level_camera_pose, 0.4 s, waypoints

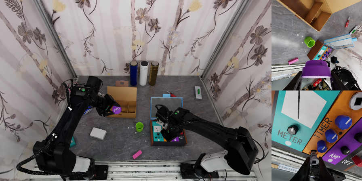R 205 787 278, 3 100 -5, 86 0 51, 17. L -104 646 386, 60 79 16, 61 -57 55, 51. Camera 882, 1 78 62, 100 -1 0
R551697320503600495586500551017 L474662346560579516561443555051

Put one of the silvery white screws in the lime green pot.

R551694320502600497586500551009 L474662346560579516561443555042
